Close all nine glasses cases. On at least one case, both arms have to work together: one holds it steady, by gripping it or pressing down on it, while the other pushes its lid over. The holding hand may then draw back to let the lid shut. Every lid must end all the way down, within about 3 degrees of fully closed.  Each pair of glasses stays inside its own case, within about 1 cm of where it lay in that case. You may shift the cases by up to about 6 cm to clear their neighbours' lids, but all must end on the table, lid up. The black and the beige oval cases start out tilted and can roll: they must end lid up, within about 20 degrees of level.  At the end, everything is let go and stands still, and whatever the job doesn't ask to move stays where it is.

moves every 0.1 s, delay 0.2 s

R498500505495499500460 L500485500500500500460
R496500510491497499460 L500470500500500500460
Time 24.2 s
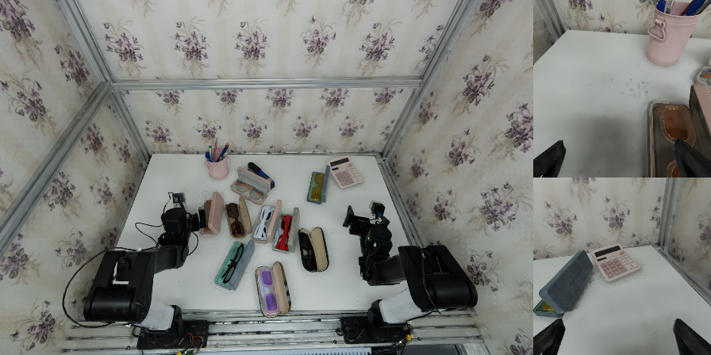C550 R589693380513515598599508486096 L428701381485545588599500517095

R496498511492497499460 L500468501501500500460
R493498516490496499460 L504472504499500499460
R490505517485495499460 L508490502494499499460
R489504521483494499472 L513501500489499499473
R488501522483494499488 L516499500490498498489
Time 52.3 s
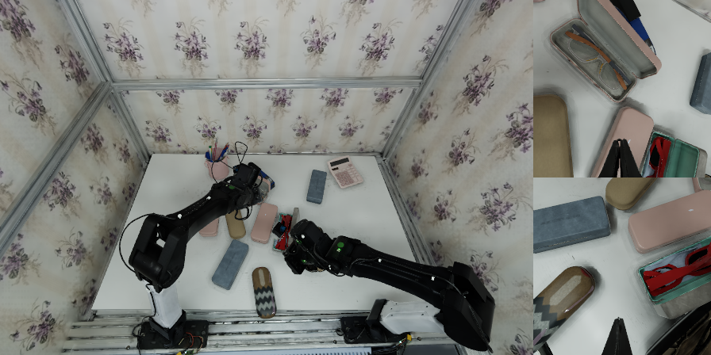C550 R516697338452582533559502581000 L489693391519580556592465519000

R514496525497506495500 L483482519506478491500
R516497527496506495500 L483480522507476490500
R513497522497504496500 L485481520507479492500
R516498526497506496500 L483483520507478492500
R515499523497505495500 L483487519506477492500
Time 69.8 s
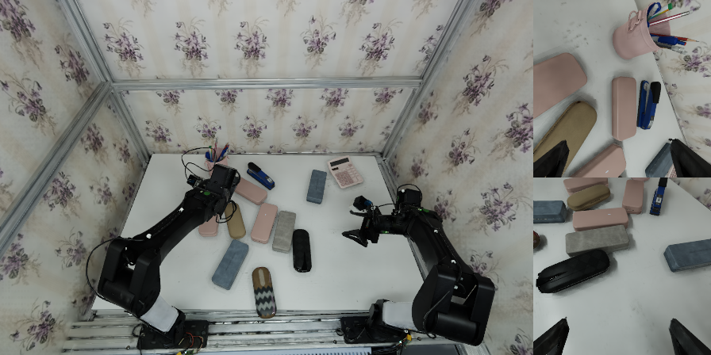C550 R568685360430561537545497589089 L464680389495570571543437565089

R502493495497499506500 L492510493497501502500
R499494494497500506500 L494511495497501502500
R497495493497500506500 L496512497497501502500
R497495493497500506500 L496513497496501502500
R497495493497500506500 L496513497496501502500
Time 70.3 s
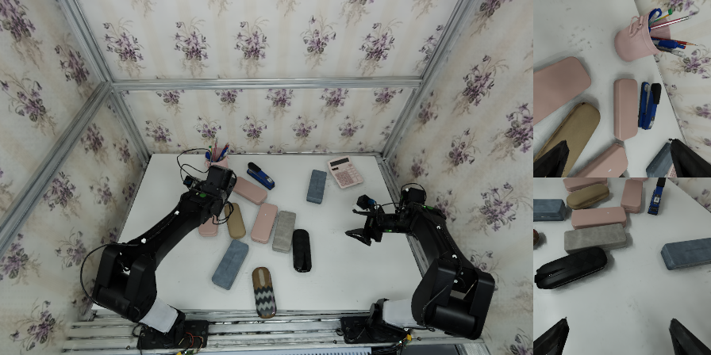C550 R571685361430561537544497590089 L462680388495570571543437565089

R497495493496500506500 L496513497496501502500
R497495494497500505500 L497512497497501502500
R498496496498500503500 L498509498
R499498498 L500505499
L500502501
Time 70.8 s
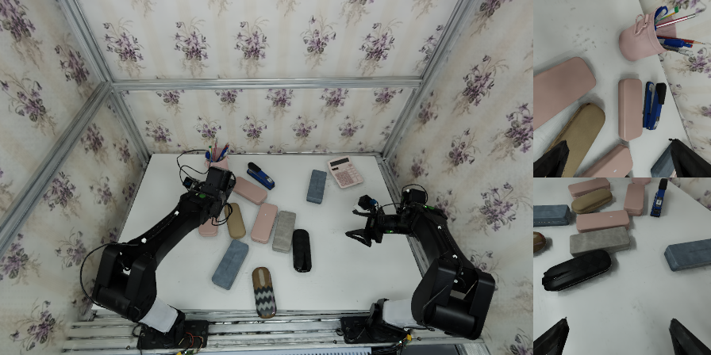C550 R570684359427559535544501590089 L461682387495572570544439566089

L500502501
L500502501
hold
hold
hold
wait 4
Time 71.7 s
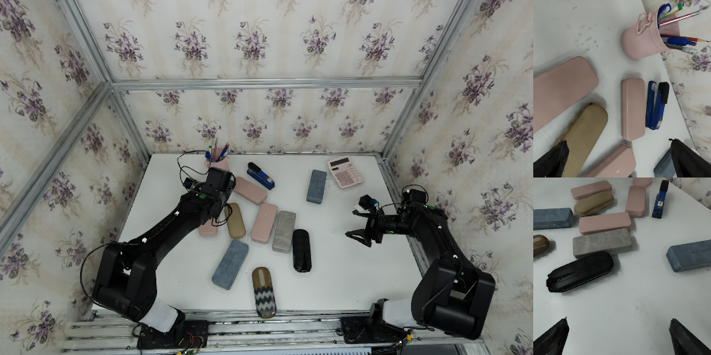C550 R570683359427558535544502590089 L461683387495572569545440566089

hold
hold
hold
hold
hold
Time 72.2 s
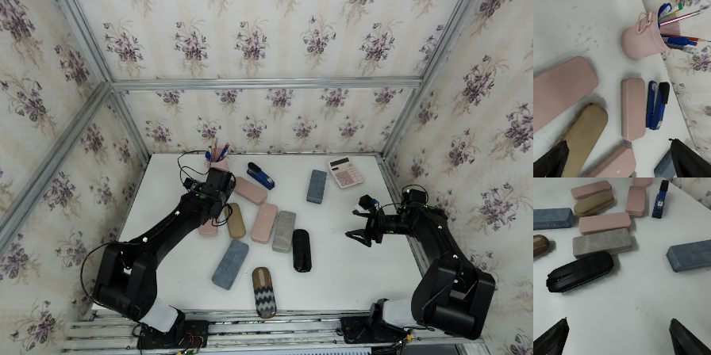C550 R570683359427558535544502590089 L461683387495572569545440566089

hold
hold
hold
hold
hold
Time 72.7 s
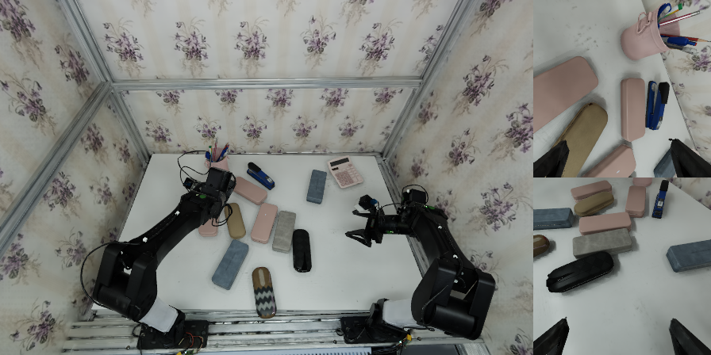C550 R570683359427558535544502590089 L461683387495572569545439566089

hold
hold
hold
hold
hold
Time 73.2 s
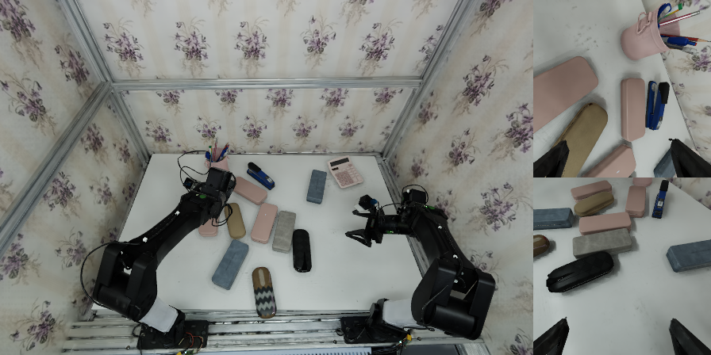C550 R570683359427558535544502590089 L461683387495572569545439566089

done
